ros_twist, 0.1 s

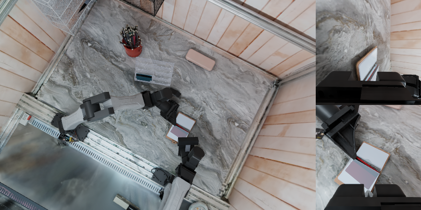R 209 -268 17, 61 35 -71, 49 -87 -1, 0. L 275 -174 19, -9 -86 -50, -17 -48 86, 14. Camera 188 -124 1182, 12 6 -99, 47 -88 0

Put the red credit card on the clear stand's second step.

right_twist: {linear: {x: 0.000, y: 0.000, z: 0.000}, angular: {x: 0.00, y: 0.00, z: 0.00}}
right_gripper: {position: 0.000}
left_twist: {linear: {x: 0.000, y: 0.000, z: 0.000}, angular: {x: 0.00, y: 0.00, z: 0.00}}
left_gripper: {position: 0.014}
